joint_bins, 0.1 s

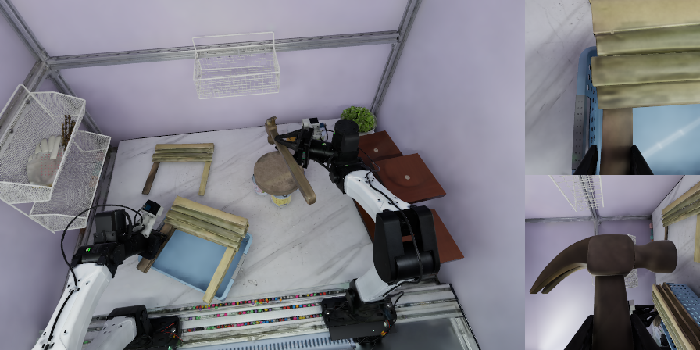R joints 4 89 60 24 -61 85, 404 -127 304, 42 91 -6, -5 -4 -100, 28. L joints 1 53 35 -39 18 25, 243 252 125, 51 -31 -80, -50 -86 2, 26. Camera -121 -43 913, 57 -3 -82, -10 -99 -3

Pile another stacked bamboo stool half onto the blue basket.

128 128 128 128 128 128 0 128 128 128 128 128 128 126
